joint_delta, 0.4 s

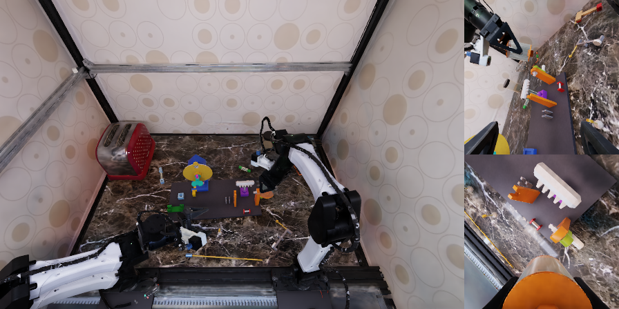R joints 11 97 90 -83 -17 -31, 288 -195 187, -7 31 -95, 67 -69 -27, 54. L joints -58 49 13 22 6 55, 154 33 176, 43 -87 -25, -63 -9 -77, 84. Camera -127 -56 885, 64 -1 -77, -1 -100 0

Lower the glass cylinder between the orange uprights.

R623361333558396411487 L414809621759441648501
